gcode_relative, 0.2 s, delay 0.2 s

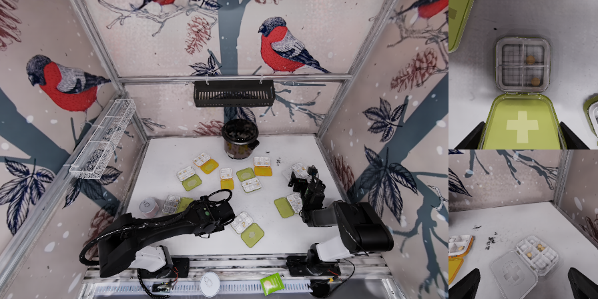R 367 -336 107, 95 -18 -23, -19 -98 -1, 91. L 148 122 60, 27 5 -96, 21 -98 1, 71. Camera -118 50 887, 65 0 -76, -1 -100 -1

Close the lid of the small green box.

T2 G91 G1 X10.0 Y2.6 Z0.9 A-1.5 B7.4 C0.5 S67.4
